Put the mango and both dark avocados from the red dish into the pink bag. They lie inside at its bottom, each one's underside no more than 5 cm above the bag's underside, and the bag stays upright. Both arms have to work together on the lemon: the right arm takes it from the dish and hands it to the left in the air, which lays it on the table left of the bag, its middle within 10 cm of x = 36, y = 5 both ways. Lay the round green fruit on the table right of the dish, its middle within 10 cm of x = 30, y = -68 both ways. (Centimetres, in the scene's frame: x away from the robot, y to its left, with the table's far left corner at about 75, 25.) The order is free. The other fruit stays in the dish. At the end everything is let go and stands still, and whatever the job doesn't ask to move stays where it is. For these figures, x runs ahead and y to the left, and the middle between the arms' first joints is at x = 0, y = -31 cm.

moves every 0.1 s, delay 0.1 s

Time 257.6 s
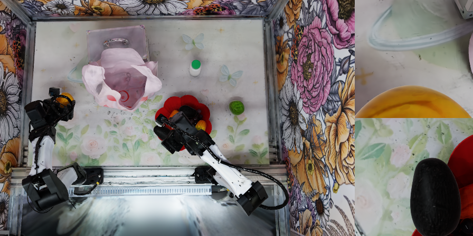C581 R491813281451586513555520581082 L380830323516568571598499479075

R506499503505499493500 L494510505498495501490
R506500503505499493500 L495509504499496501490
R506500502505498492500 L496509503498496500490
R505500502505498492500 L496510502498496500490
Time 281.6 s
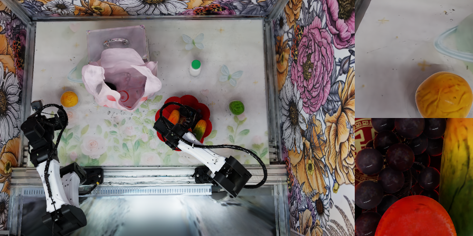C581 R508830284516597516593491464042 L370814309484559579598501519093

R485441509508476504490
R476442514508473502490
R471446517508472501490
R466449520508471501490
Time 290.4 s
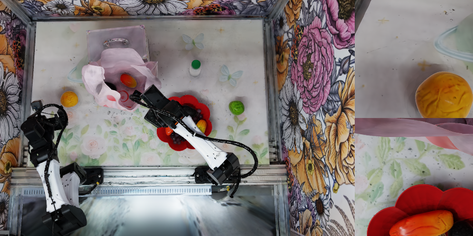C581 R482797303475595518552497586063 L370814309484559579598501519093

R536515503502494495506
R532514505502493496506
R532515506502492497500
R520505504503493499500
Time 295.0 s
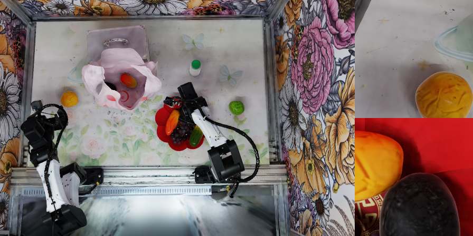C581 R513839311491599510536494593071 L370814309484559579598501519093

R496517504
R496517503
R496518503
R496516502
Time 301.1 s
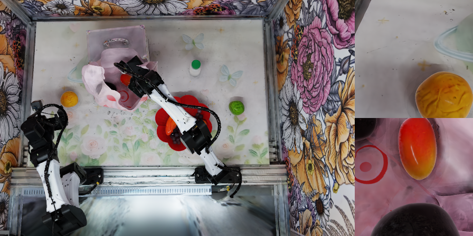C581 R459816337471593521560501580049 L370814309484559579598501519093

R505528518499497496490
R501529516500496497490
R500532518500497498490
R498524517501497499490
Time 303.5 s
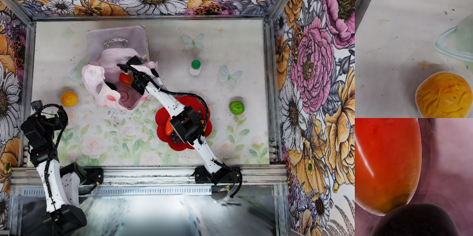C581 R459843344476596516557501582055 L370814309484559579598501519093

R502501504
R500499502
R500498500
hold
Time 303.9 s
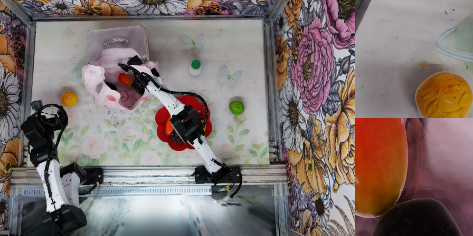C581 R459845345476596517557500582062 L370814309484559579598501519093

hold
R500498500
R500497500
R500498500
R500497500
R500497500
R500498500
R500498500
R500498500
R500498500
R500498500
R500498500
R500498500
R500498500
R500498500
R500498500
R500498500
R500498500
R500498500
R500498500
R500498500
R500498500
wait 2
R500493500
R500488500
R501474499
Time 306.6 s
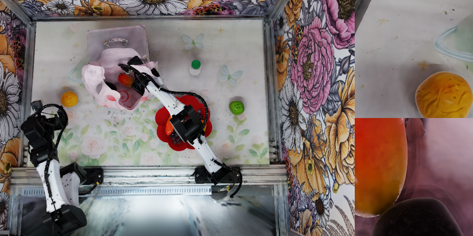C581 R459845345476596516557500582062 L370814309484559579598501519093

R501459500502500502500
R505442497504501505500
R510432492505501507500
R511427486507502509500
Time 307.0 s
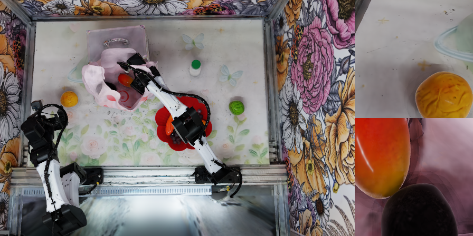C581 R460835344475595518557500582062 L370814309484559579598501519093

R511430481507503511500
R501439475506503511500
R490444474506503512500
R481448472506503512500
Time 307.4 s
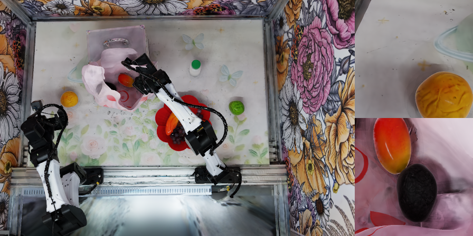C581 R464808339465589529561498579062 L370814309484559579598501519093

R475450467506503512500
R483453462507504511500
R494455461507505510500
R509466464507506508500
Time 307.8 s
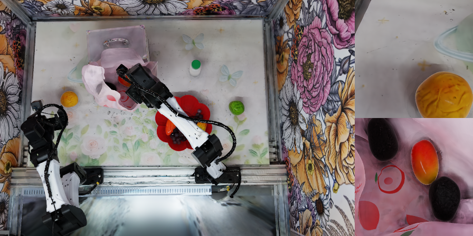C581 R459793325457583534562500578062 L370814309484559579598501519093

R516473470507506508500
R518483475506506506500
R520491477506505506508
R520496478506505506508
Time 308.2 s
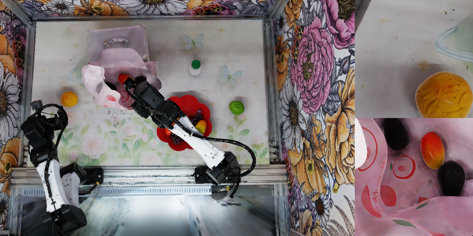C581 R466786313454579540566500575065 L370814309484559579598501519093

R522499478506504506505
R523498481507504507526
R524499483507504507526
R524501485507504507514
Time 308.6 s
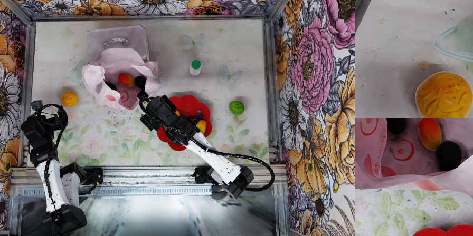C581 R476787304453577544568500573086 L370814309484559579598501519093

R515499492506503506500
R512499496506502505500
R510498499505502505500
R511501499504502504500
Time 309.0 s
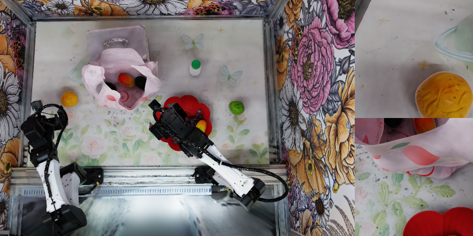C581 R484788297451572548570500572093 L370814309484559579598501519093

R510499499504502503500
R506498501504502503500
R504499502504501503500
R504500503503501502500
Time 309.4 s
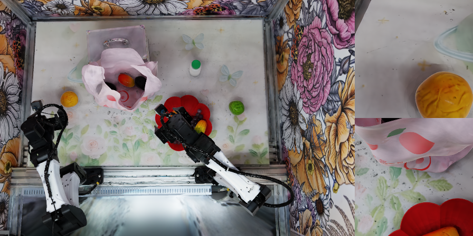C581 R489788295450571550571500571093 L370814309484559579598501519093

R504499504503501502500
R503498503503501502500
R503500502503500502500
R501500503
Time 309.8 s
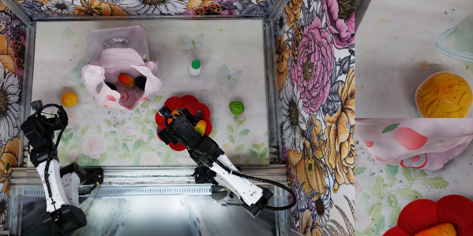C581 R491788294450569552572500570093 L370814309484559579598501519093

R498500504
R495499505
R495500505
R494500505
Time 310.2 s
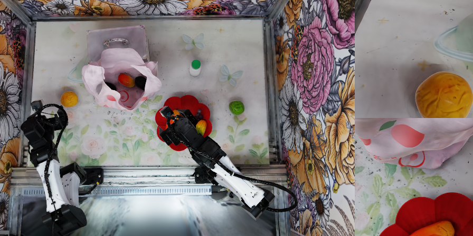C581 R492788294450569553572500569093 L370814309484559579598501519093

R494500505
R495499505
R496499504
R497500503
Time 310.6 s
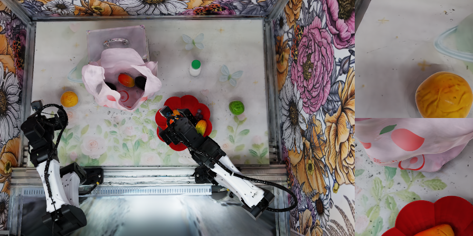C581 R492788295449568553572500569093 L370814309484559579598501519093

R498501501
hold
hold
hold
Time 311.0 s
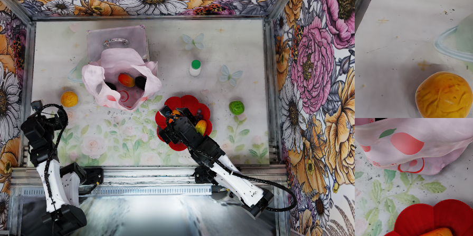C581 R491788295449567554572499569093 L370814309484559579598501519093

hold
hold
hold
hold
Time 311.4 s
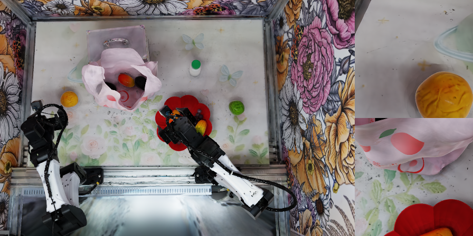C581 R491788295449567554572499569093 L370814309484559579598501519093

hold
hold
hold
hold
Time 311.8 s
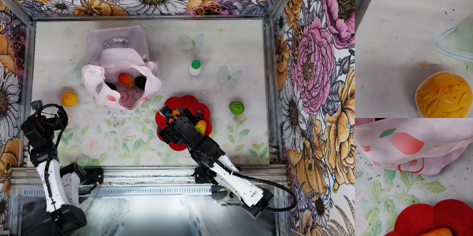C581 R491788295449567554572499569093 L370814309484559579598501519093

hold
hold
hold
hold
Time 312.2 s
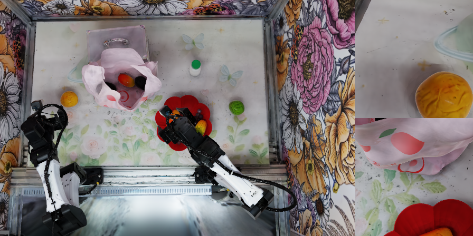C581 R491788295449567554572499569093 L370814309484559579598501519093

done
